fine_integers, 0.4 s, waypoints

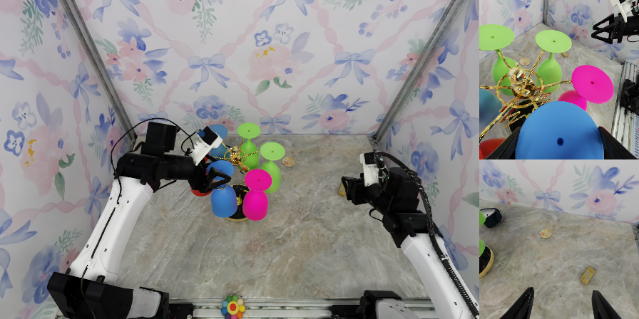R 339 -280 247, 85 18 -49, 20 -98 0, 60. L 306 122 334, 31 -79 -53, -86 -47 19, 74. Camera -110 62 902, 62 1 -78, 1 -100 -1
33909,-27984,24694,-26102,-2592,-15285,6001,30552,12245,33410,20423,-10681,9695,7423

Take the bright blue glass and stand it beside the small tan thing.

33895,-27979,24673,-26104,-2595,-15282,6004,30823,12205,33973,20363,-10545,9560,6396
